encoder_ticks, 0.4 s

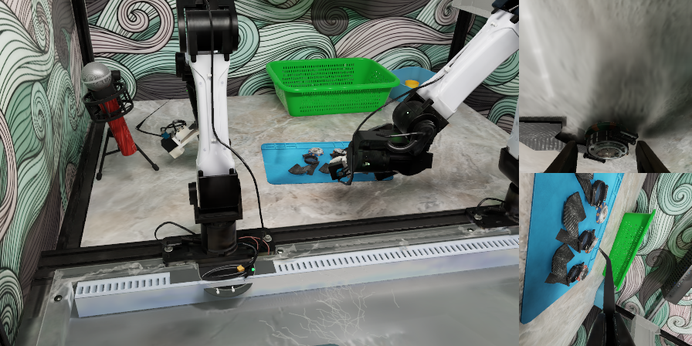R joints 86 99 48 -34 69 -23, 175 -39 96, 94 -1 -35, 34 30 89, 8. L joints 0 103 63 -49 12 -93, 305 271 22, 0 -20 -98, 100 6 -1, 52. Camera -662 364 557, 84 -17 -51, -18 -98 2
3030,3172,2597,1659,2832,1781,8,2049,3223,2760,1491,2181,985,52

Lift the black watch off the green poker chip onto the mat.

3030,3172,2597,1659,2832,1781,0,2050,3224,2760,1491,2182,986,42
